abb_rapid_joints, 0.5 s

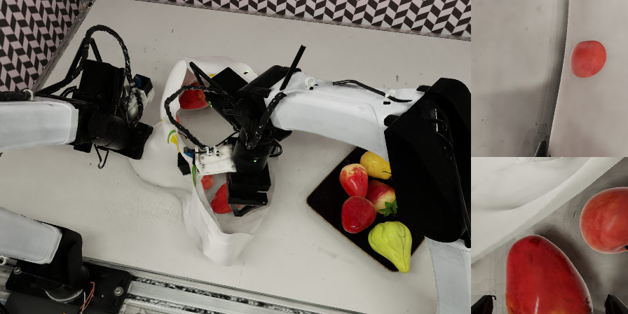R joints 54 120 91 -57 -15 -51, 204 58 42, -17 19 -97, 95 27 -12, 80. L joints -3 77 30 -13 4 7, 289 274 24, 48 -11 -87, -22 -98 0, 2. Camera -129 -12 690, 53 11 -84, 20 -98 -1
T_ROB_R: MoveAbsJ [54.5,120.3,91.4,-57.1,-15.3,-51.0], vmax, fine, tool0;
T_ROB_R: g_MoveTo 80.1;
T_ROB_L: MoveAbsJ [-3.5,77.1,29.8,-12.9,3.8,7.5], vmax, fine, tool0;
T_ROB_L: g_MoveTo 2.2;

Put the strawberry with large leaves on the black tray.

T_ROB_R: MoveAbsJ [55.2,120.6,88.2,-52.3,-14.4,-49.5], vmax, fine, tool0;
T_ROB_R: g_MoveTo 68.1;
T_ROB_L: g_MoveTo 0.0;
